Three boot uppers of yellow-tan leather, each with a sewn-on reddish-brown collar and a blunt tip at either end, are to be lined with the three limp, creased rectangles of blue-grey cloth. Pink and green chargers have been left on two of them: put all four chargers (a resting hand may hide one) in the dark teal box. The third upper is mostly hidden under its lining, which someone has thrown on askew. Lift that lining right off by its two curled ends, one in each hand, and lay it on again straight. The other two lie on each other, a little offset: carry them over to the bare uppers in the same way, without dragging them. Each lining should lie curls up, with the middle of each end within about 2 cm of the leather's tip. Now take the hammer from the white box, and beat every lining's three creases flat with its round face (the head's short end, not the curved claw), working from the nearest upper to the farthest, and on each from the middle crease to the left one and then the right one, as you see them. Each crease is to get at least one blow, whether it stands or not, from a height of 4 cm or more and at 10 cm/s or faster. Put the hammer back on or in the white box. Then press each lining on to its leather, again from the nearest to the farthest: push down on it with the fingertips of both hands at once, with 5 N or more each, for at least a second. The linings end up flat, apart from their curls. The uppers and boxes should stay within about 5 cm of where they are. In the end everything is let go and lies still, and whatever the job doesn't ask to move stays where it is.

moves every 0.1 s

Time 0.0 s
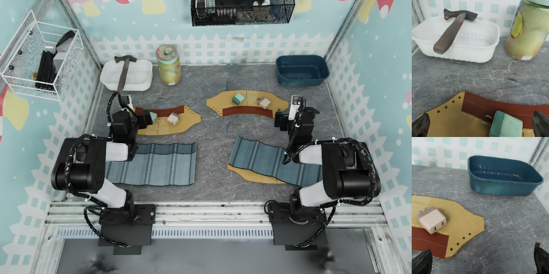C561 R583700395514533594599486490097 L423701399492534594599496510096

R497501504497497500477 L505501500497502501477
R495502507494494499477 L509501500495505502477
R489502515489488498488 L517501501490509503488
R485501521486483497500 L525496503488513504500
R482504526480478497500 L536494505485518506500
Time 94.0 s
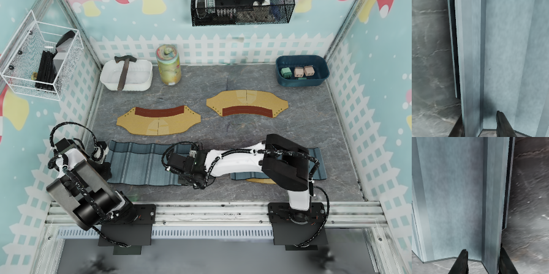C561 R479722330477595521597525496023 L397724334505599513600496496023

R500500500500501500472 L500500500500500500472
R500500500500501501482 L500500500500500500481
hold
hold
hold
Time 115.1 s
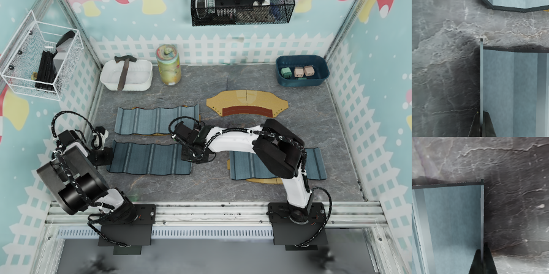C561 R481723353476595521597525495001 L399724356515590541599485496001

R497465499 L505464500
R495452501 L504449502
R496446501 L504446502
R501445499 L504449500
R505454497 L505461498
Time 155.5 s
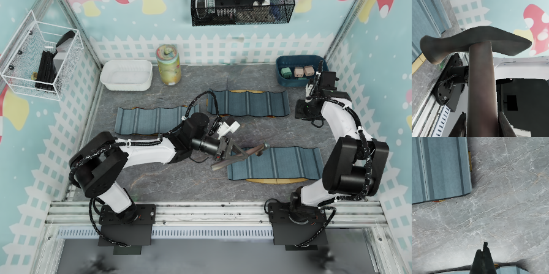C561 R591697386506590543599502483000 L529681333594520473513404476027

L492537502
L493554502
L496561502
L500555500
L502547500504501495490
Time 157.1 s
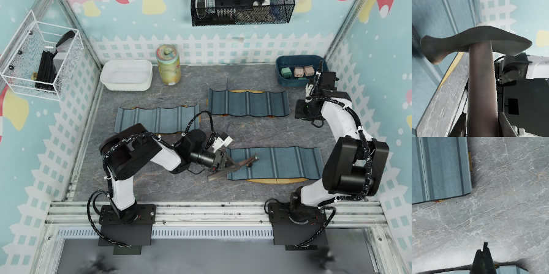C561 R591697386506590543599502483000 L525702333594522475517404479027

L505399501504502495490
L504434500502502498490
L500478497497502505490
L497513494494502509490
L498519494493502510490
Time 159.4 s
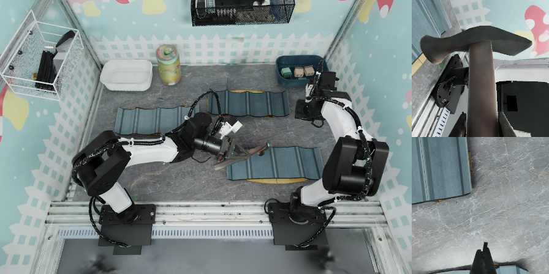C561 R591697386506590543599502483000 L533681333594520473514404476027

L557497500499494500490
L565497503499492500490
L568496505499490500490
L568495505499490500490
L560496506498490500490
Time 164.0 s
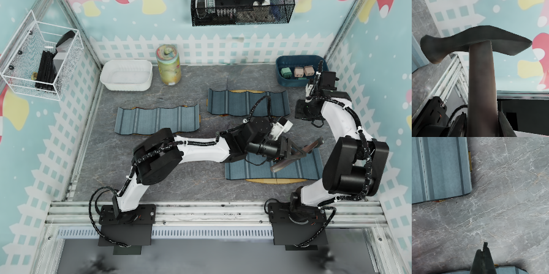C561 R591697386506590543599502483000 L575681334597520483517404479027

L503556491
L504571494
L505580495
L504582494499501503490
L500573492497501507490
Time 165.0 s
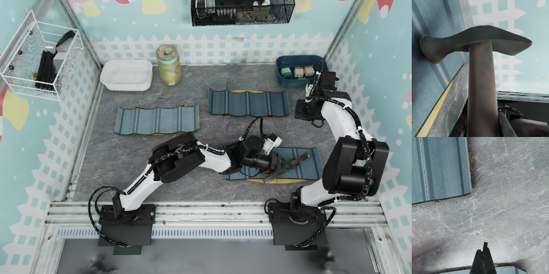C561 R591697386506590543599502483000 L574708334596524484521404482027

L481576486489500523490
L495542491495501510490
L499489493500501503490
L503436495503502495490
L498414499503502496490
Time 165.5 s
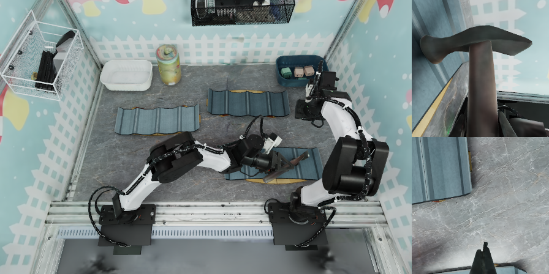C561 R591697386506590543599502483000 L573704334595526484523404483027

L494396503504502494490
L497421502504502494490
L498461500502503498490
L500504499500503504490
L501529499498502509490
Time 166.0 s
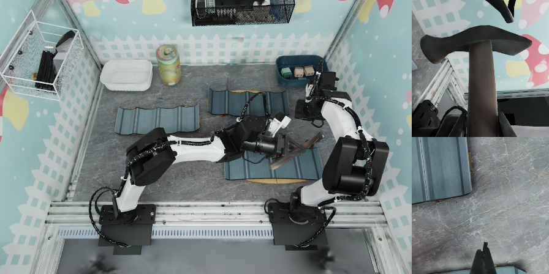C561 R591697386506590543599502483000 L572674334598515485511403478027

L501529498498502509490
L502524499499502507490
L502520499499502505490
L503515500500501503490
L502506500
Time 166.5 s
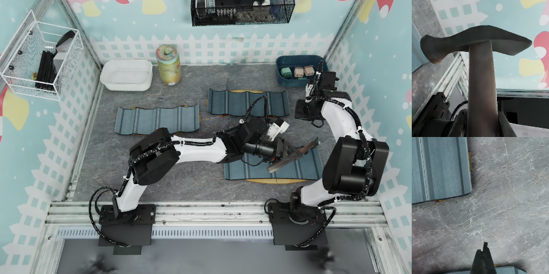C561 R591697386506590543599502483000 L572682334596523483519404480027

L502497501
L502490501501500497490
L502490501501500497490
L501491501
L500494500
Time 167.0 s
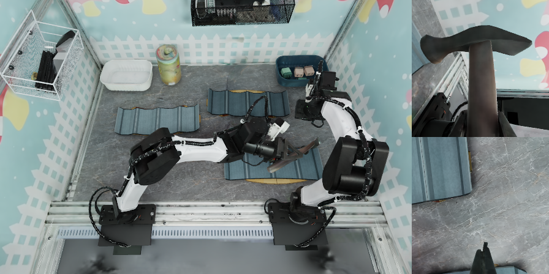C561 R591697386506590543599502483000 L573682334596522483519404479027

L500495500
L500496500
L500496500
L500497500
L500498500
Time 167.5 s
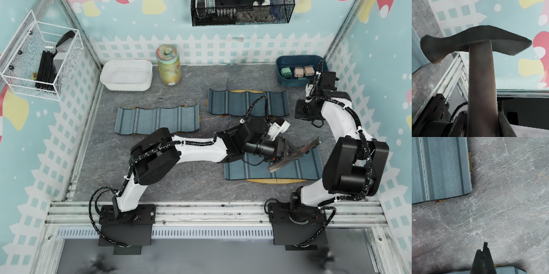C561 R591697386506590543599502483000 L573681334596521483517404479027

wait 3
L490499503500498500490
L482498507500497500490
L464497514499494500490
L450494519499491499490
L436487524500488497490
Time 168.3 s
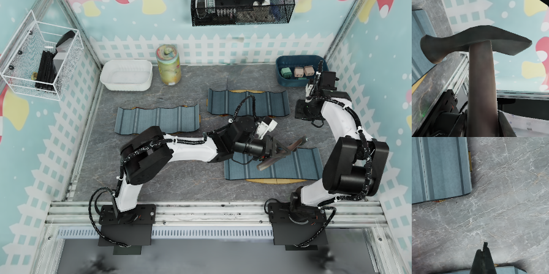C561 R591697386506590543599502483000 L562683338597523488521404481027

L430481527501486495490
L427481529501485495490
L426485530501485495490
L426491529500485497490
L426497527499486498490
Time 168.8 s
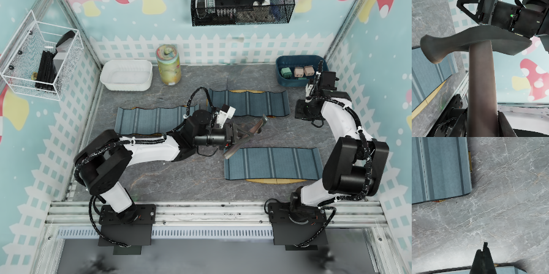C561 R591697386506590543599502483000 L531677352598518510520403484027

L426501524498487499490
L426503522498488499490
L426505522498488499490
L427507521497489499490
L428510519497490500490
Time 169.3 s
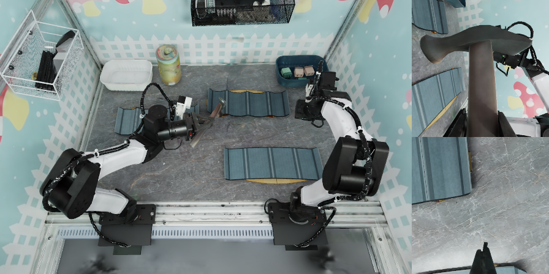C561 R591697386506590543599502483000 L499674366594514532518403487027

L429514518496490500490
L430517516495491501490
L431521515494492501490
L433522514494493501490
L435523512493493500490
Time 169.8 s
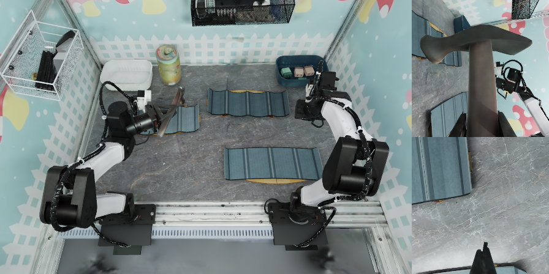C561 R591697386506590543599502483000 L467674379585511552519402489027

L443524508493495500490
L451526507492497499490
L462526506491499498490
L470522505492500498490
L480514503494501498490
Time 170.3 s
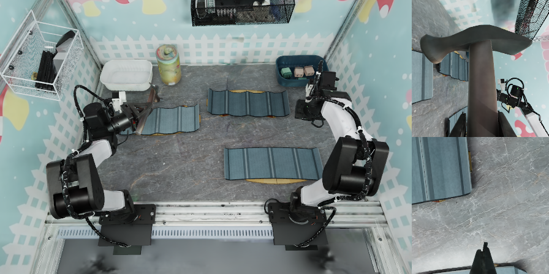C561 R591697386506590543599502483000 L446678384578511562520402493027

L486510501495502498490
L495529498494503498490
L500550497493503498490
L503567495493503498490
L504574492493502498490
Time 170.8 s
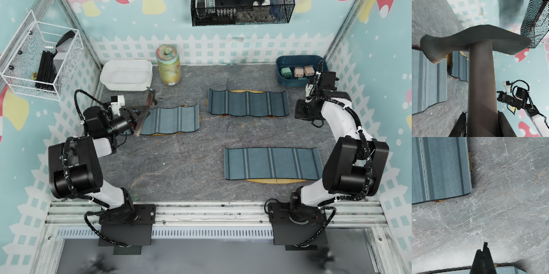C561 R591697386506590543599502483000 L442690386578512562519402496027

L505570491496502498490
L504562492
L505552488492501497490
L505543483483499494490
L505543477471496491490
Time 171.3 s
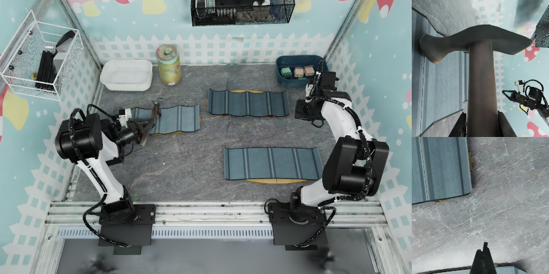C561 R591697386506590543599502483000 L442708386578513561518402497027

L506555471461494489490
L506561468457494488490
L506564466454494488490
L506532479478499494490
L506502491501504500490
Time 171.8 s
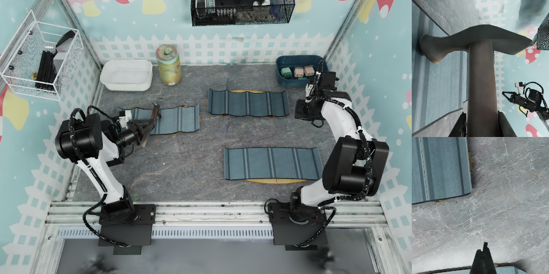C561 R591697386506590543599502483000 L442709386577514562518402500027

L504469492502504500490
L503436492503503500490
L497417491502503500490
L491420490498504499490
L493469489487503496490
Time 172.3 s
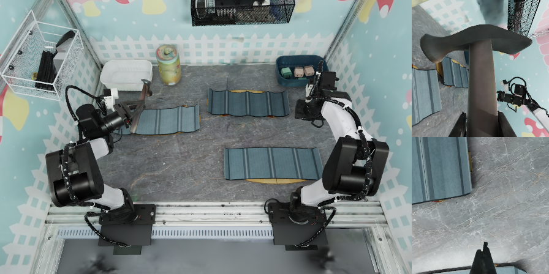C561 R591697386506590543599502483000 L439674387577505563525406477027

L498514489477502493490
L505539489474503491490
L505537490478502493490
L505528491484502495490
L505524492487502496490
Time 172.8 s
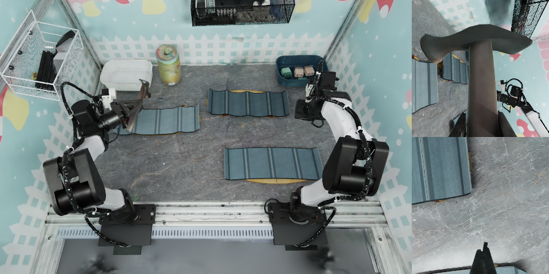C561 R591697386506590543599502483000 L438676385578510562521403489027

L504520493489502496490
L504516494492502497490
L503509495495502498490
L502502497
L502498498
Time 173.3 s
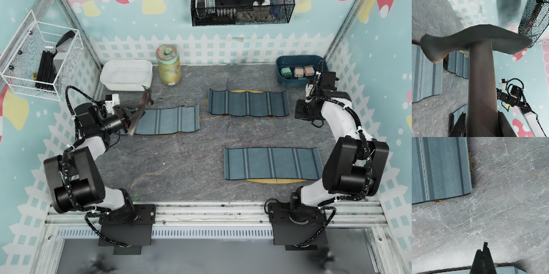C561 R591697386506590543599502483000 L439681384579513560518402498027

L501497499
L501497500
L501497500
L500497501
L500497501
L500498501
L500498501
L500498501
L499498501
L499498501
L500498501
L500498501
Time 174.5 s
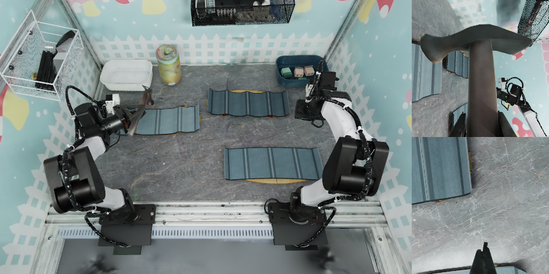C561 R591697386506590543599502483000 L439681384579513560518402498027

hold
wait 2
L498499498499499500490
L495499495498499500490
L492499490496499500490
L488499486494499500490
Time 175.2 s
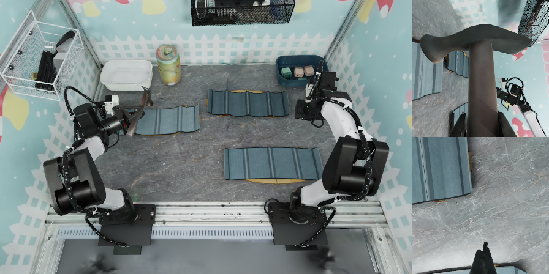C561 R591697386506590543599502483000 L438681382579514560518402499027

L484499484493500500490
L483500481492501500490
L483503480492501499490
L485505477492502498490
L487505478493503496490
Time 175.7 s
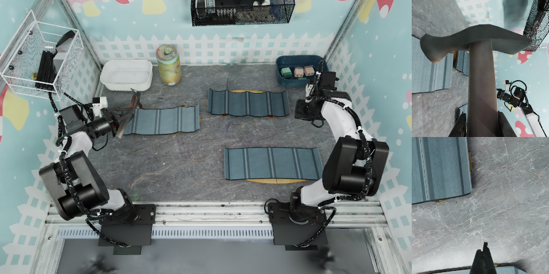C561 R591697386506590543599502483000 L429680379576520562523403503027

L488505481494503495490
L488505485496503493490
L489503487498503492490
L489498493501503491490
L489495497504503491490
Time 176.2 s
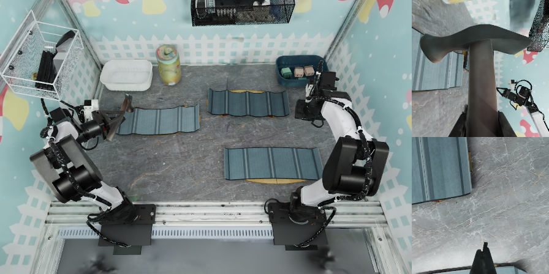C561 R591697386506590543599502483000 L420683378575524561527404504027

L492492499506503490490
L494491500506502489490
L500509497503501489490
L503526494501501488490
L505543493499500488490
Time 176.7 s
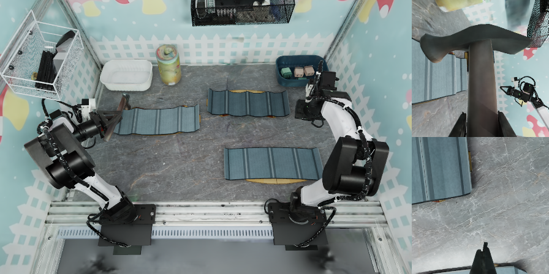C561 R591697386506590543599502483000 L417688381577520561528404495027

L505554492497500487490
L505555492497499489490
L504551494499499490490
L505544489492498492490
L507540484483497493490
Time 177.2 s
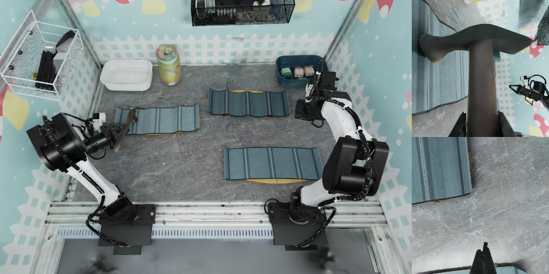C561 R591697386506590543599502483000 L417709380578518561526404494027

L508542477472497496490
L510550470463496497490
L511553467460496497490
L512557463457497498490
L509526477477499494490
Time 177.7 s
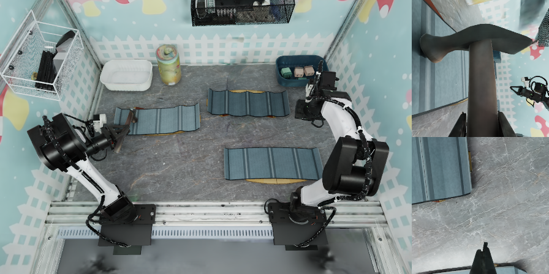C561 R591697386506590543599502483000 L417710381577517562526404495027

L506495491496500491490
L506463492497500491490
L505432492496500491490
L505410492496500495490
L506403491496500498490
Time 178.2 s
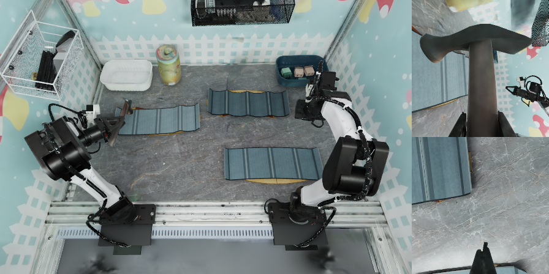C561 R591697386506590543599502483000 L415691382576518562531405490027

L509438487492499495490
L511476484486499490490
L511504484483499487490
L509510487484499488490
L508507489487500489490
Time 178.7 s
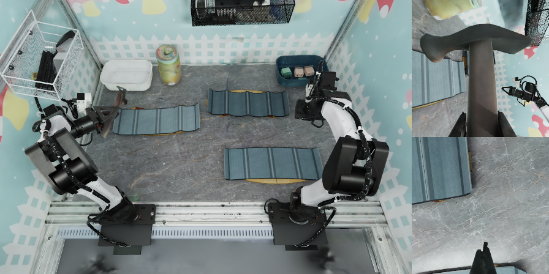C561 R591697386506590543599502483000 L416679381575521562534406490027

L507506490489500489490
L507505491490500490490
L505503493493500492490
L504500495496500494490
L502499497498500496490
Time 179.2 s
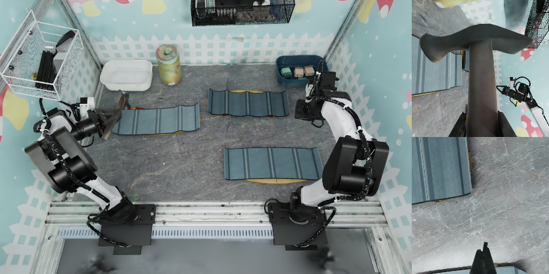C561 R591697386506590543599502483000 L418681379577521560527404499027

L501498499
L500498500
L500497500
L499497500
L500497500
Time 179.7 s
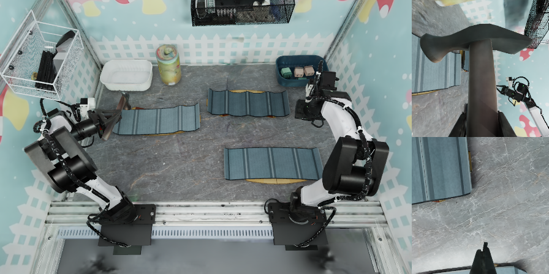C561 R591697386506590543599502483000 L418681379577520560526403500027

L500498501
hold
hold
hold
hold
hold
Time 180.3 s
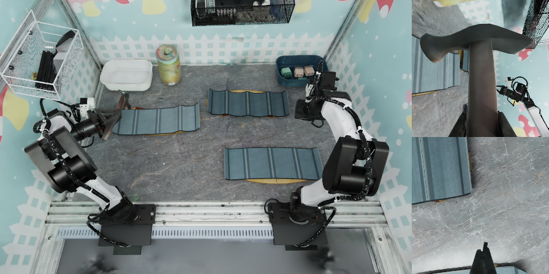C561 R591697386506590543599502483000 L418681379577519560525403499027

L506500501
L512500502500502499490
L522499503500504499490
L529493505502506500490
L535490506503507500490
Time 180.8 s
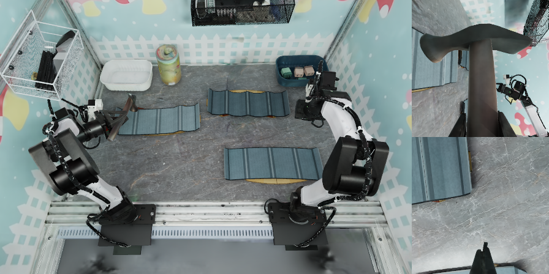C561 R591697386506590543599502483000 L425683379580518557521402502027

L537489509504507499490
L537489511504507499490
L537489514504507499490
L537487516505506499490
L538486517507506500490
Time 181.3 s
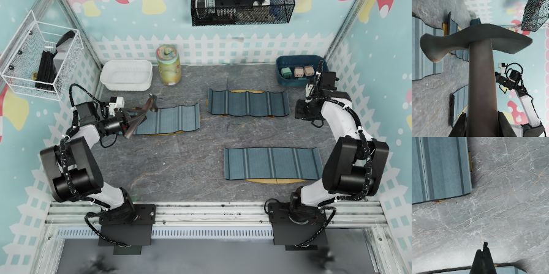C561 R591697386506590543599502483000 L442684379588514545514401503027

L538485517507505500490
L536484519509504501490
L532486521509501501490
L529490523508499501490
L522493523507497502490
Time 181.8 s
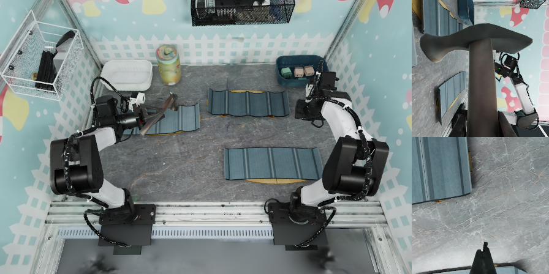C561 R591697386506590543599502483000 L459682380595509530509400502027

L516492523508494503490
L506510523509492503490
L500528522510491504490
L497546521509490504490
L496551519509490504490
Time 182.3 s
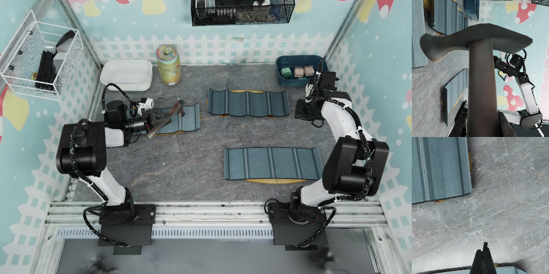C561 R591697386506590543599502483000 L462695380596509527507400506027

L496546520512490505490
L497542521516490505490
L496535518507489505490
L495534514495486505490
L494538509480484505490
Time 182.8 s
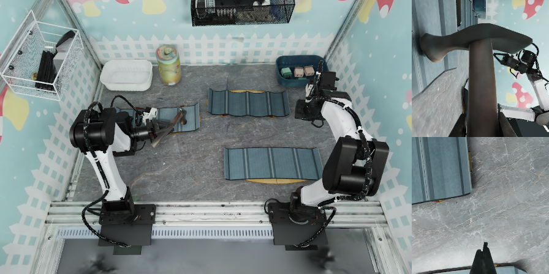C561 R591697386506590543599502483000 L463708380596507525507400500027

L493549505468482505490
L493554502464482505490
L492559499460481506490
L494528510484485505490
L496497521508488505490
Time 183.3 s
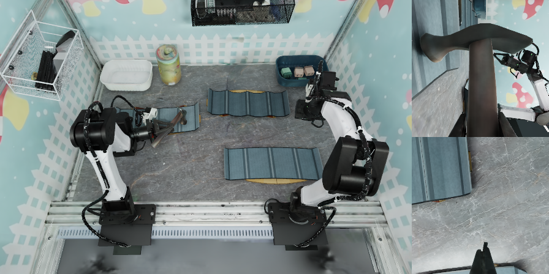C561 R591697386506590543599502483000 L463709380596507526507400500027

L495466521508489505490
L493435521507488504490
L487413522508488505490
L482406521510490505490
L483442521505490504490
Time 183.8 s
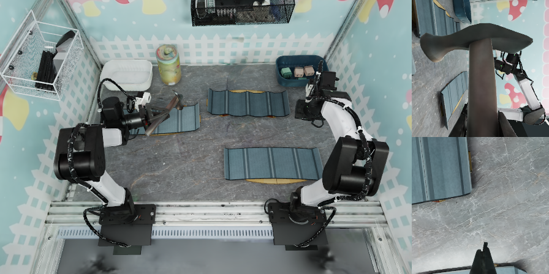C561 R591697386506590543599502483000 L462685382596506528508401493027

L487479517499491503490
L494505513495492503490
L496506513498492503490
L495500515503492504490
L495497516507492505490
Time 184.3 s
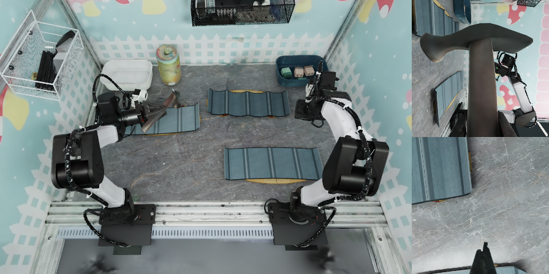C561 R591697386506590543599502483000 L459681382596507529507400500027

L495497516507492505490
L496497515506493504490
L496496512505494503490
L497495509504496502490
L498496506503498501490
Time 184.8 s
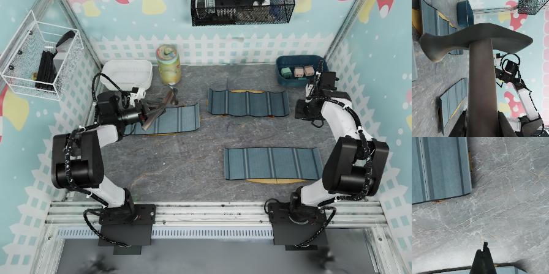C561 R591697386506590543599502483000 L458681385593509535511401497027

L499496503
L500497501
hold
hold
hold
